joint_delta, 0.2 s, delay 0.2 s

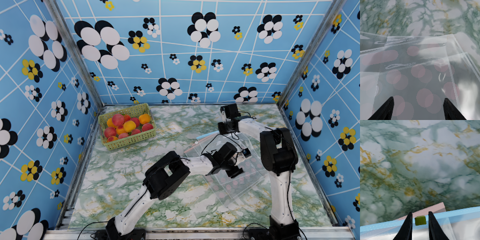R joints 13 130 94 -23 2 1, 537 -182 21, 51 9 -86, 19 -98 2, 20. L joints -56 137 94 4 13 11, 309 -226 21, 22 -75 -63, -96 -28 0, 66. Camera -108 61 884, 64 0 -77, -1 -100 -1

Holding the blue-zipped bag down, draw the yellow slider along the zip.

R495498499502494497484 L501475499519498493499
